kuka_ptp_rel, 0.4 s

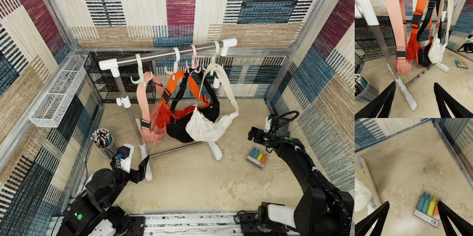R joints -7 73 51 -28 -2 13, 350 -352 144, 64 -6 -77, -29 -94 -17, 92. L joints -38 19 38 -31 -13 -2, 194 203 285, 89 -40 -22, -42 -91 -1, 74. Camera -110 55 881, 62 0 -78, -2 -100 -1

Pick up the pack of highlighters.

R: PTP_REL {A1 -1.59, A2 7.34, A3 11.83, A4 -15.29, A5 0.83, A6 2.32}
L: PTP_REL {A1 -11.26, A2 4.57, A3 2.92, A4 0.82, A5 -0.85, A6 -0.28}
L: GRIP(65.3)
